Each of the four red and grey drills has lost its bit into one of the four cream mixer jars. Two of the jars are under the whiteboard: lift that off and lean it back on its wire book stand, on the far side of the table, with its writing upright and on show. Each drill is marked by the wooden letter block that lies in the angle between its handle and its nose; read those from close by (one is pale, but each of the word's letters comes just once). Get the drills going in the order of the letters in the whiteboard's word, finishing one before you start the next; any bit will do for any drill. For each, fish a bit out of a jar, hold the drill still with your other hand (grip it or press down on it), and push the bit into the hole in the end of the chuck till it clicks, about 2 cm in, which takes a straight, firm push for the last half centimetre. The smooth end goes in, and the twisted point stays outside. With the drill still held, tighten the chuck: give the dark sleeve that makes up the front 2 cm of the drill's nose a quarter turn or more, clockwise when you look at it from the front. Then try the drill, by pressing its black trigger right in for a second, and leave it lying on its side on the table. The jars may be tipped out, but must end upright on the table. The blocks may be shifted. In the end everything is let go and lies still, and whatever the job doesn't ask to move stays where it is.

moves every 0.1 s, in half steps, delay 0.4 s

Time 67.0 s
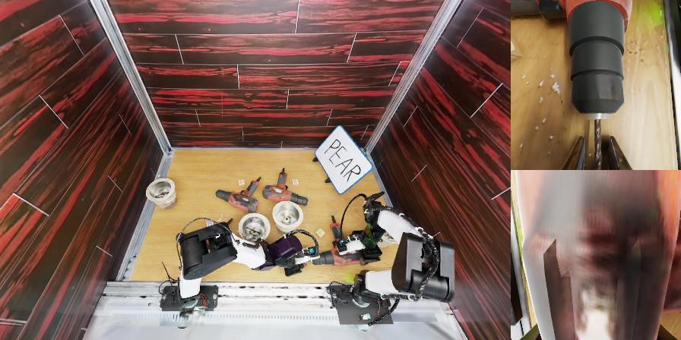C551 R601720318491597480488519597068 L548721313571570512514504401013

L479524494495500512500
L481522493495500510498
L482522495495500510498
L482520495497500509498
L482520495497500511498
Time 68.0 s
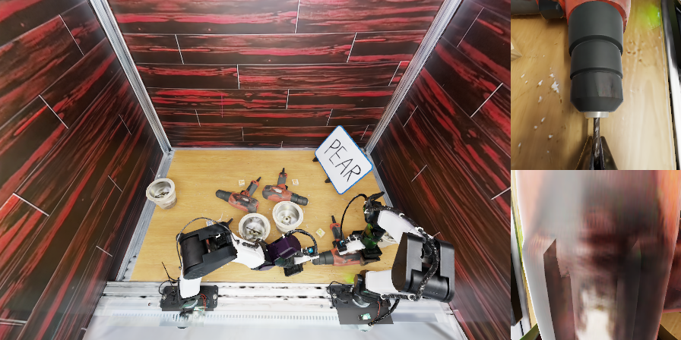C551 R601720318491597480488519597068 L548721313572569512514502401003

L482520495497498509498
L482520495497498509498
L482520495497498511498
L482520495497498511498
R497502497 L495510497500500500498
R494504495499500503490 L507500502501500491498
R484510490498502507490 L513498500502500487498
R477514486495504512490 L519498500503502484498
R464520480493504517490 L529494499503502484498
R454526473490506522490 L537492499505504484498
R454524475490506522490 L538492501503504491498
R455524477492506521490 L535496499503502495498
R442528470488508527490 L546494500503504497498
R429534462486508534490 L559490502504504499498
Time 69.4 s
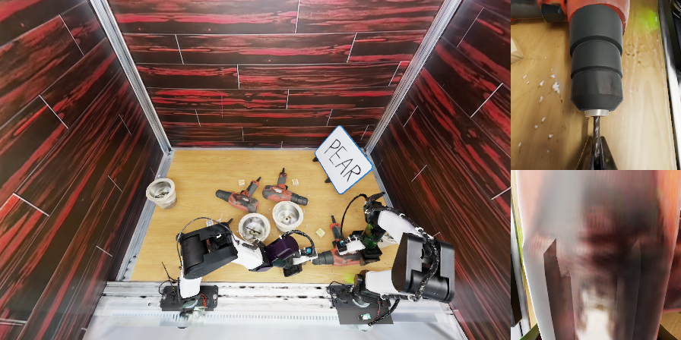C551 R601720318490597480488519597068 L548721313574566512514503401003

R500500500500500500490 L500500500500500500498
R500500500 L500500500
R506498505 L488504502
R504502499 L494502500
L496502499
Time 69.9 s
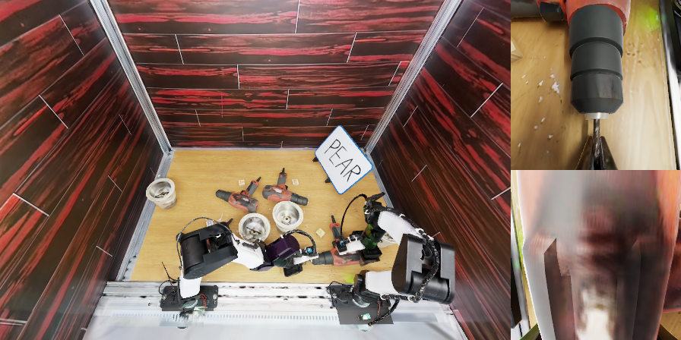C551 R600720318490598481488518598068 L548721313572568511514502401003

R499500498500500500490 L496502499
R498500501 L496502499
L496502499
L496502499
L496502499
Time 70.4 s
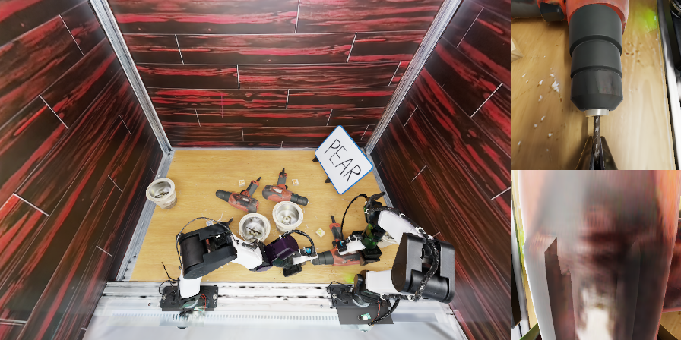C551 R600720318489597480488519597068 L547721313574566511514502401003

L496502499
L496502499
L496502499
L496502499
L496502499
L496502499
L496502499
L496502499
L496502499
L496502499
L496502499
L497502499
L498500501
L500500500
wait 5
R500500500499500498490
R500500500499500496490
hold
hold
L500500500500500500518
L500500500500500500518
L500500500500500500513
L500500513504494501500
L500500513504494501500
L500500513504494501500
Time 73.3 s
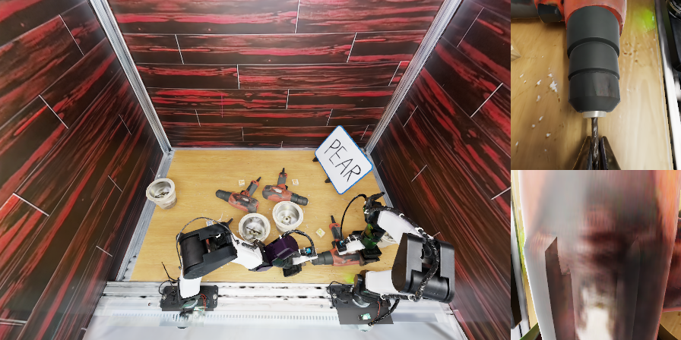C551 R600720318489597480488519597068 L548721312574566509512500401012

L495502512505494503500
L491504511504494505500
L488502510504494507500
L486500509503494510500
L492496509505496509500
L501494508506496505500
L507498508505496503500
L511500509504496501500
L507506508505496503500
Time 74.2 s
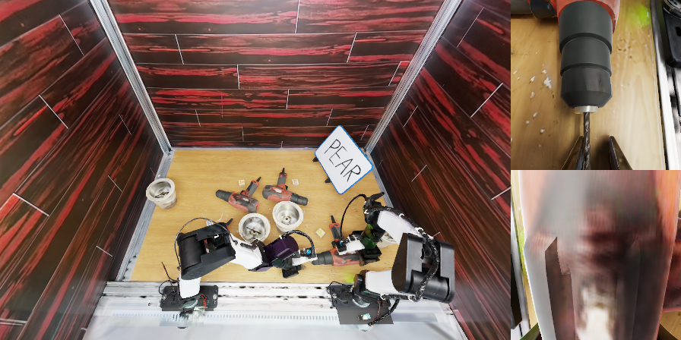C551 R600720318489597480488519597068 L546721311573568508512500401019

L502510506504496505500
L497514505504496507500
L495520504502496508500
L490524503503496510500
L488528502502496512500
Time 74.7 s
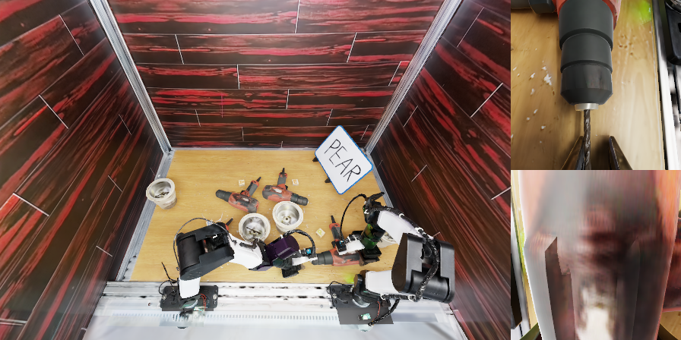C551 R600720318489597480488519597068 L546721311571570508512499401019

L488528502502496512500
L488528502502496512500
L488528502502496512500
L488528502504496511500
L488528502504496511481
L488528502503496510481
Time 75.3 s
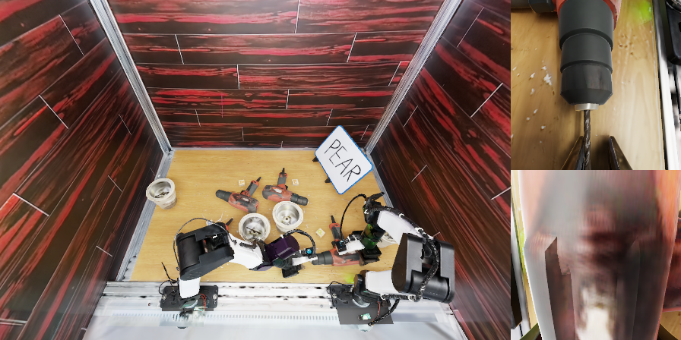C551 R600720318489597480488519597068 L546721311571570508512499401019

L490528495499500509493
L489528493499500509500
L491528490499502509500
L491528490499502509500
L489528491499502509498
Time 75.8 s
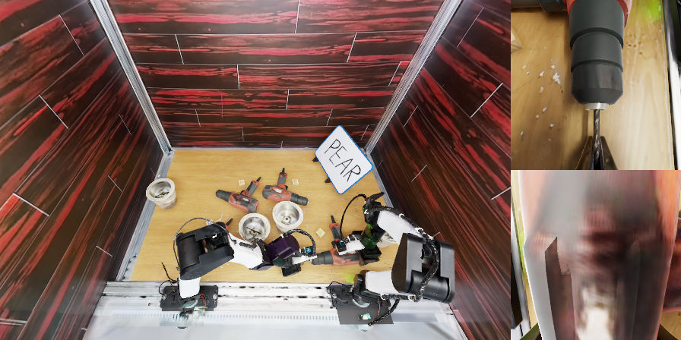C551 R600720318489597480488519598068 L546722313570571512515502401003

L491528490499500509498
L491528490499500509498
L491528490499502509498
L489528493497502509498
L491528490499502509498
L491528490499502509498
L491528490499500509498
L491528490499500509498
L491528490499502509498
L489528491499502509498
L489528493499502509498
L491528490499500509498
R497502499 L499514496500500500498
R492504496498500501490 L508500499501500489498
R481508492496502508490 L517496501503502484498
R470512484494504514490 L525492498505502482498
R455516477490504522490 L537488499504504480498
R440522469487506531490 L547482497505506477498
R442520470489506531490 L547484497505506484498
R443518472489506531490 L546488498503504489498
R426522465487508538490 L559482502505506490498
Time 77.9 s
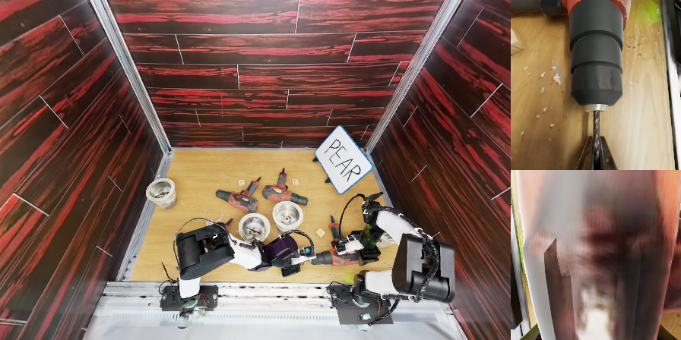C551 R599720318490597480488519597068 L545721313572568512515502401003

R410526453482512548490 L571480500505506490498
R410526455482512548490 L572480502506506492498
R411524457484510547490 L572482502506506492498
R431518467487508538490 L551486501506504492498
R500500500500500500490 L500500500500500500498
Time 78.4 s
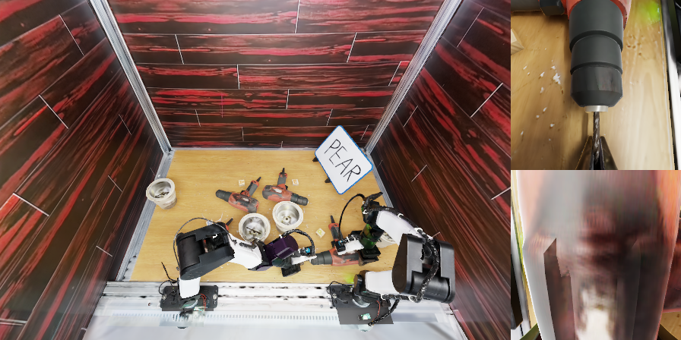C551 R599720318490598480488519598068 L546722313571570511514502401003

R500500500 L500500500
R491502497 L511496501
R489504493 L514496498
R489504493 L514496498
R492504496 L512496498
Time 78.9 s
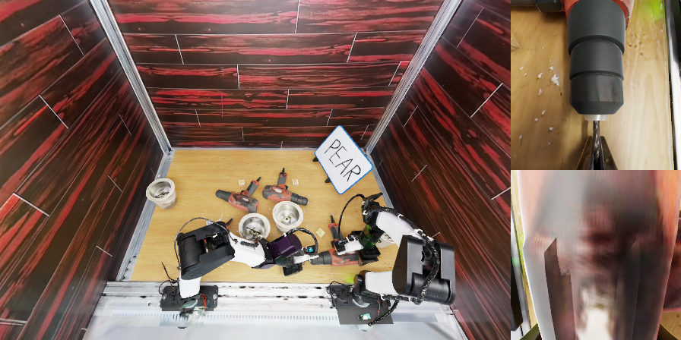C551 R599720318490598481488518598068 L546722313568573510514501401003

R497502499 L512496498
R500500500 L512496498
L512496498
L512496498
L512496498
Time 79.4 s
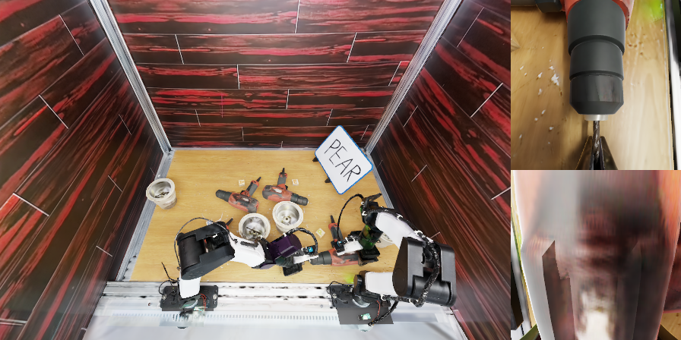C551 R599720318492598481489518598068 L546722313568573510514501401003

L513496500
L513496500
L512496498
L512496498
L512496498
L512496498
L512496498
L512496498
L512496498
L512496498
L512496498
L508498499
L504498499500500500498
L500500500
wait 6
R500500500497500503490 L500500500
hold
hold
L500500500500500500520
L500500500500500500520
L500500500500500500515
L500500515504496501500
L500500515504494501500
L500500515504494501500
L499500515506494500500
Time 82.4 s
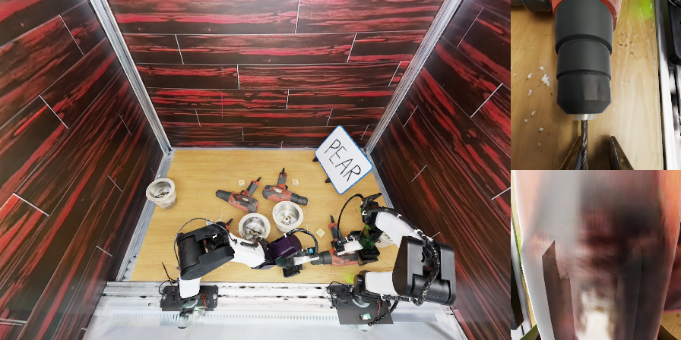C551 R599720318492598481489518598068 L546721311568573507512498401021

L497500518509494501500
L490500520516494503500
L486498521520494504500
L477496520527494504500
L474494519529494505500
L476492518531494505500
L478490516533496504500
L478488516533498504500
L478488516533498506500
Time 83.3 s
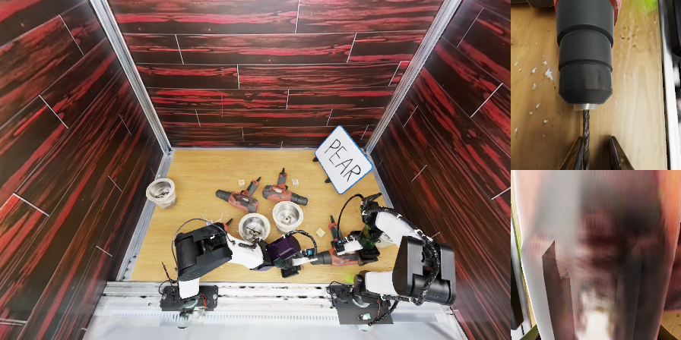C551 R599720318492598481489518598068 L544722311567573511512504401021

L480488515533498504500
L481486514533498504500
L488486514528498502500
L489486512525500500500
L489486512523500501500
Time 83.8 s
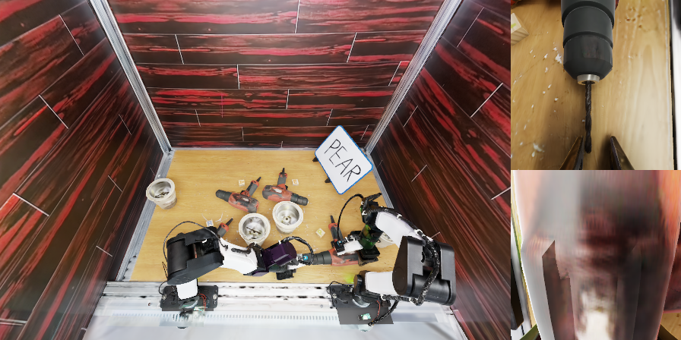C551 R599720318492598481489518598068 L539721312564574522513518403021

L489486512521500500500
L492486509519500500500
L495486504516500499500
L499486504514500498500
L502486506511500496500
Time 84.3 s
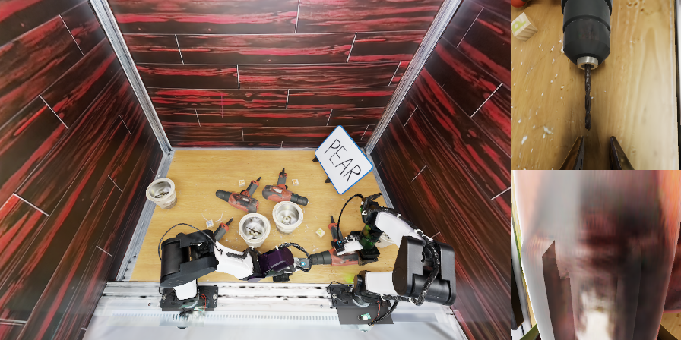C551 R599720318492598481489518598068 L535721311561573530512530405021

L506486506509502495500
L506488506509502495500
L508488506507502496500
L508488506507500496500
L508488506507500496500
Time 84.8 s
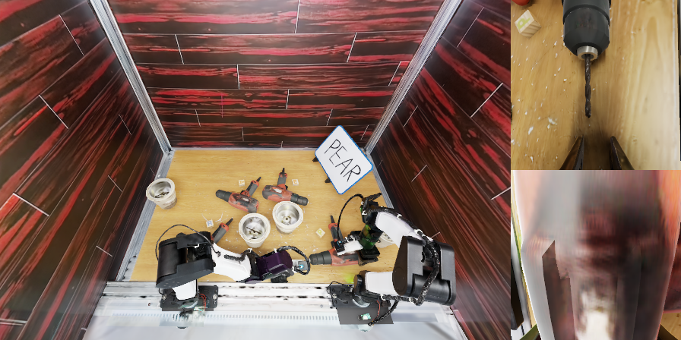C551 R599720318492598481489518598068 L533721311560572534512534407021

L506488506505500496500
L508488506505500494500
L508488506
L508488506
L508488504
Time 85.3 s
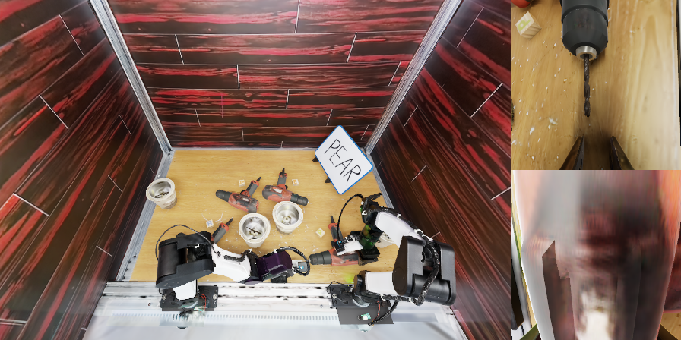C551 R599720318492598481489518598068 L533721311560572535511536407021

L508490504
L508480504
L508472504
L510474497494500495509
L520476490487502492509
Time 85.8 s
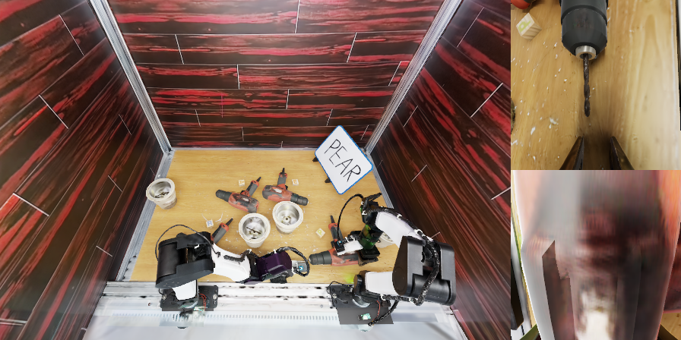C551 R599720318492598481489518598068 L533721311560571535510537408021

L535476485474504483514
L548478480460506479509
L560478479445508473514
L572476475437510468510
L580474474434510464514
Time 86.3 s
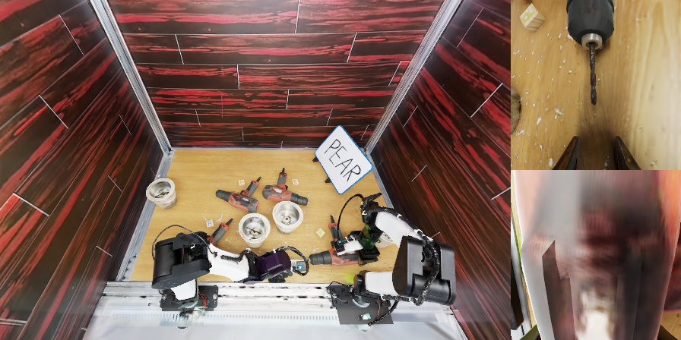C551 R599720318492598481489518598068 L530720313557573537511539408031

L580470474436508464509
L583466476436508464514
L583460478437508461510
L583456484437506461510
L578462488438506463506
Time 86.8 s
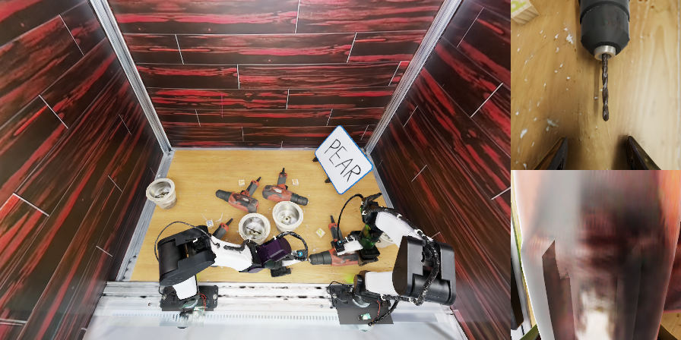C551 R599720318492598481489518598068 L534721314561577518515512402053

L572468490446506469500
L565478492456504474500
L558482490469506481500
L554486491476504485500
L551488490484506488500
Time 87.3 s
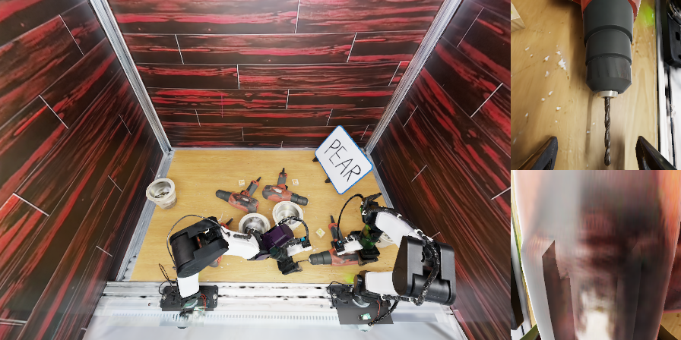C551 R599720318492598481489518598068 L543719314571570495516478404069

L549490491486504490500
L546490492489504491500
L544490492491504490500
L537490490491506490500
L500500500500500500500
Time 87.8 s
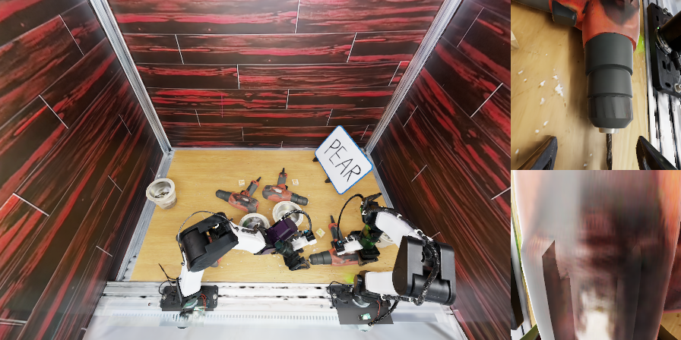C551 R599720318492598481489518598068 L549718316575565487515465408069

L500500500
L496502501
hold
hold
hold
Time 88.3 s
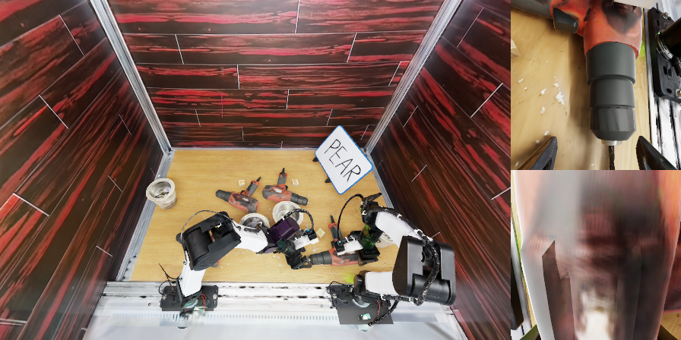C551 R599720318492598481489518598068 L551718317576564487514465408069

L500500500
L500500500500500500500
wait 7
L502498499
L502496499501500497500
L500494494501502496500
L498490488500504494500
L501490489500504494500
L501490485496506493500
L500488481494506494500
L499488477491508492500
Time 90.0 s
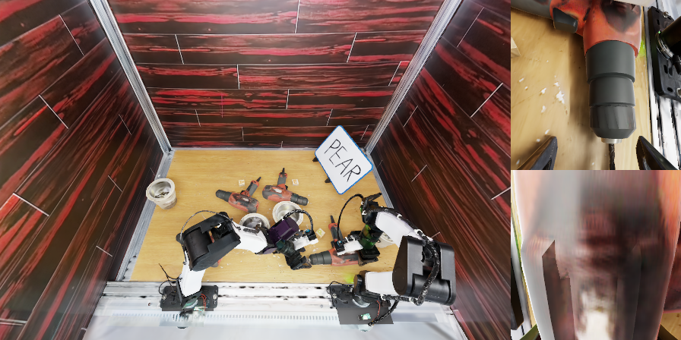C551 R599720318492598481489518598068 L550718316576564488514466407069

L500488479489506493500
L503490482487506494500
L505490484487506494500
L505490484487508494500
L505490484487508494500
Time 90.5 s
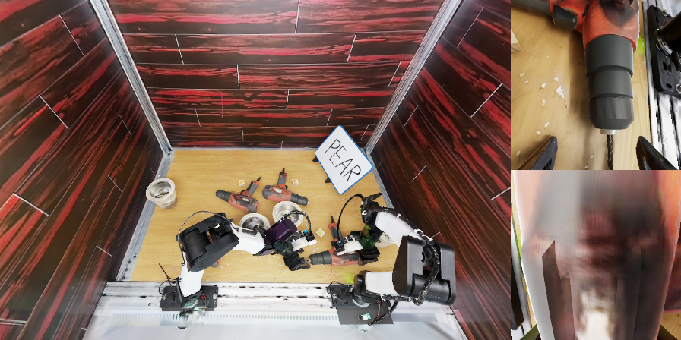C551 R599720318492598481489518598068 L549718316576564489514466407069

L505492482488508495500
L505492484490506495500
L505492484490506495500
L506494486492506496500
L505494490497504497500
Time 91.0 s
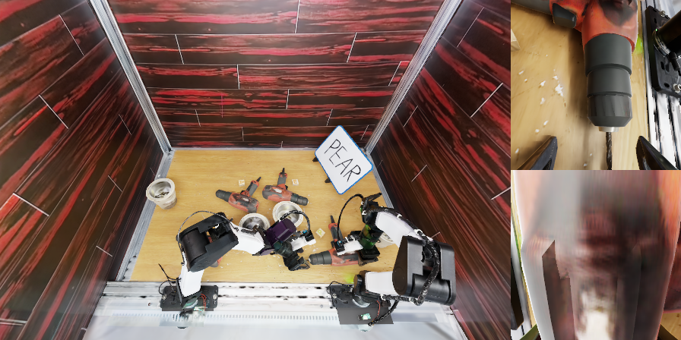C551 R599720318492598481489518598068 L548718316577563488514465408069

L505496496
L506496500
L507496502
L505496503
L505496503
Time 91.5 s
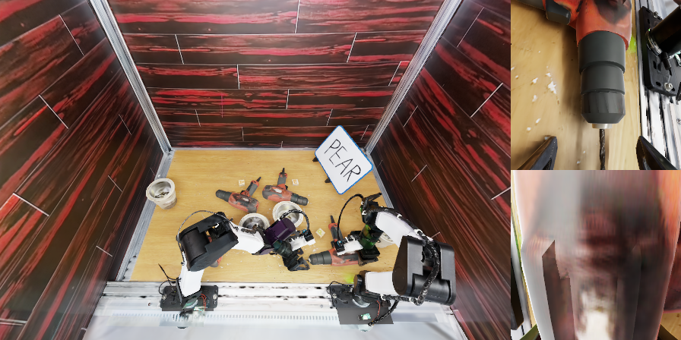C551 R599720318492598481489518598068 L548717314577562483513460409069

L505496503
L505496503
L505496503
L505496503
L504496505
L504496505
L504496505
L506496505
L506496506
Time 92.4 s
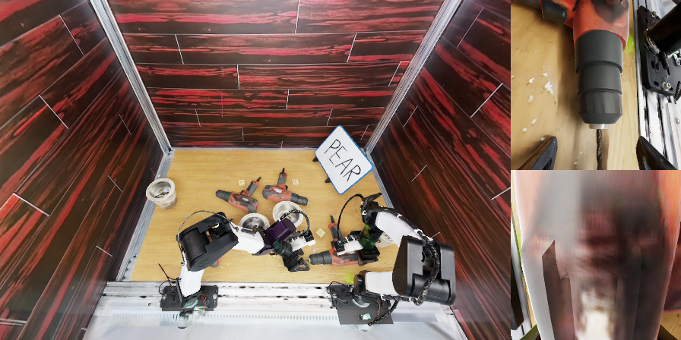C551 R599720318492598481489518598068 L548717314577562483512459409069

L514496506
L523496505
L533494506501500497500
L538492507
L532492507
L527490506499498498500
L517492507
L511490509
L507490508
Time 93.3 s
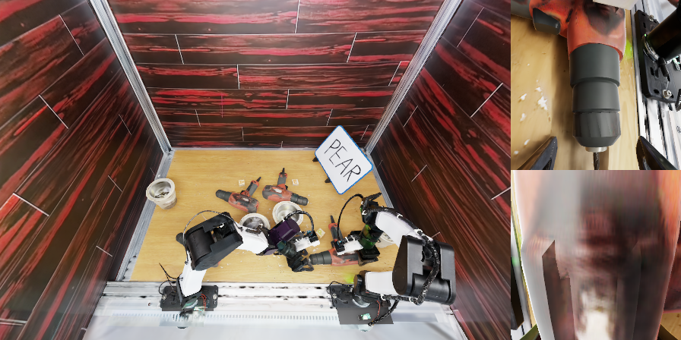C551 R599720318492598480489519598068 L553717313577561482510460409069

L507490508
L507490508
L507492508
L506492506500498500460
L504492507502498499460
L504494505502500499474
L503494503502500499488
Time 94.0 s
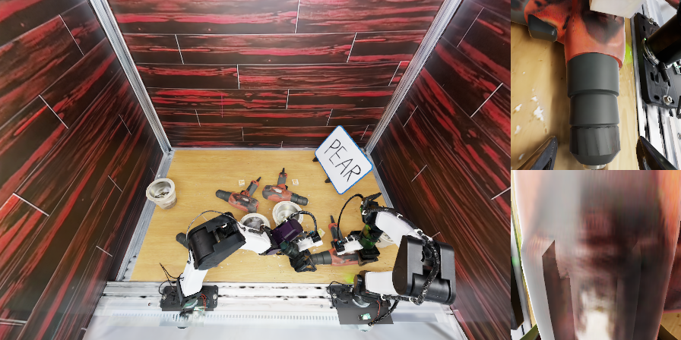C551 R599720318492598480489519598068 L555717313577560481509460409069

L503494503502500499488
L503494503502500499488
L502496508506498500490
L502498512511498501490
L503498516523496501490
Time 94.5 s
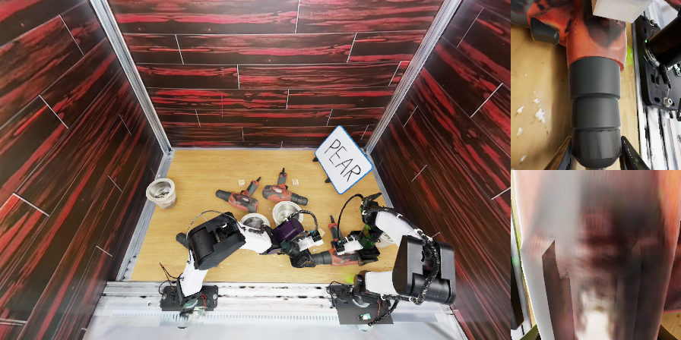C551 R599720318492598480489519598068 L555717314577561482510460409039

L502498518537494503490
L502498518550494505490
L500496519558492505490
L498494520561492506490
R497500499 L498494520560492504490
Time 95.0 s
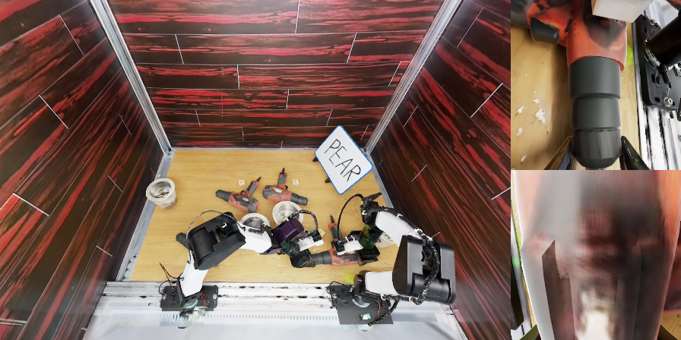C551 R599720318492598480489519598068 L555717314577561483510461408039

R497500497 L498492520560492504490
R497500497 L498490520560492504490
R497500499 L499490517559492502490
R497500497 L498490513557494501490
R495500497 L499492509546496500490
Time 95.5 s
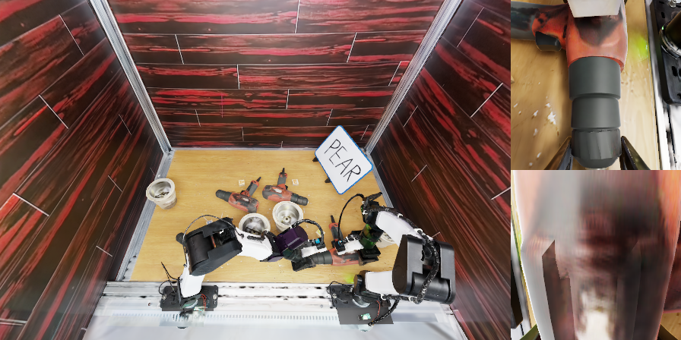C551 R600720319492598480489519598068 L556717314574567502512490401039

R495500497 L499494503535498499490
R495500497 L499494503522498497490
R495500497 L499494503513500496490
R495500497 L498494501509500495490
R497500497 L498494501507500496490
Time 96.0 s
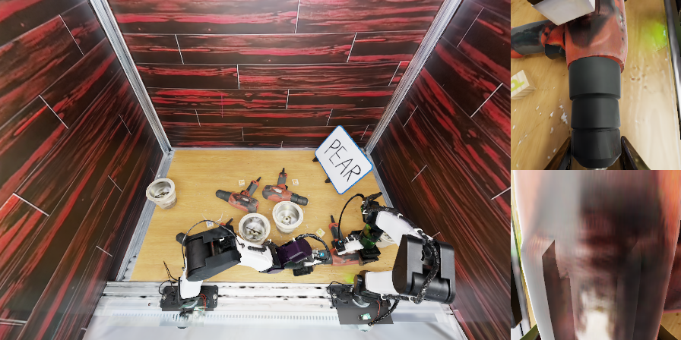C551 R600720319492598480488519598068 L556717315571566524513521403039

R497500497 L498494501507500496490
R497500497 L498494501506500494490
R497500497 L498494501505500494490
L500494500
L500494500
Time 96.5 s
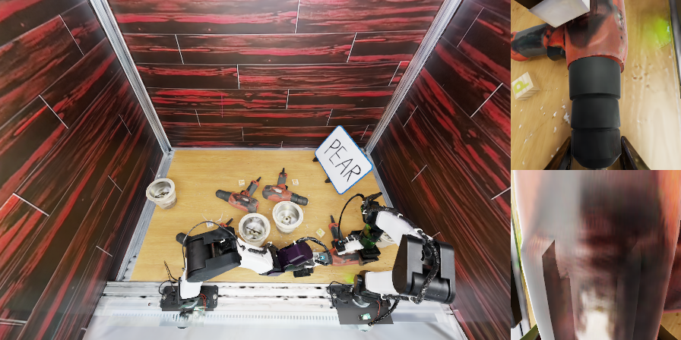C551 R600720319492598480488519598068 L556717315570566528513526404039

L500494500
L500496500
L500496500
L500496500
L500496500
